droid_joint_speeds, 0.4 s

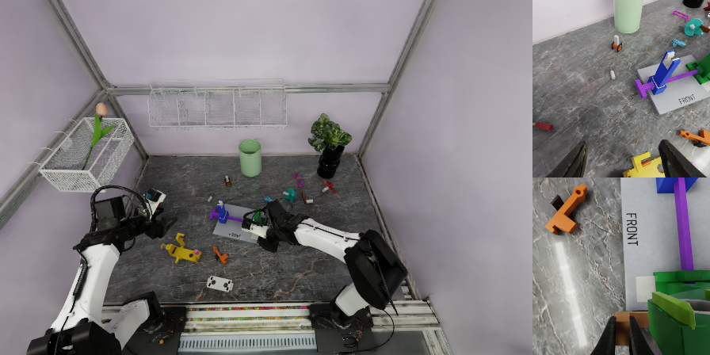R joints 40 88 51 -24 -16 -29, 241 -41 69, 18 50 -85, 96 -29 2, 14. L joints 16 57 44 -36 36 35, 285 280 185, 67 -43 -61, -55 -84 -1, 63. Camera -117 -55 878, 63 -1 -77, -2 -100 0

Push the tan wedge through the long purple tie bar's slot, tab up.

[0.00, 0.11, 0.09, -0.02, -0.02, -0.06, 1.00, 0.00, 0.00, 0.00, 0.00, 0.00, 0.00, 0.30]
